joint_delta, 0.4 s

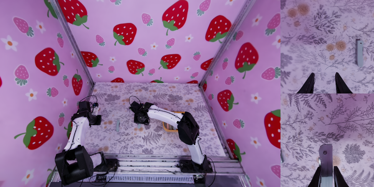R joints 54 122 100 -58 5 53, 281 63 85, 21 15 -97, 1 -99 -15, 20. L joints 18 71 51 -50 7 17, 261 368 126, 36 -1 -93, -1 -100 1, 34. Camera -104 52 895, 63 1 -78, 1 -100 0

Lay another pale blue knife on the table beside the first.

R551647690450511562480
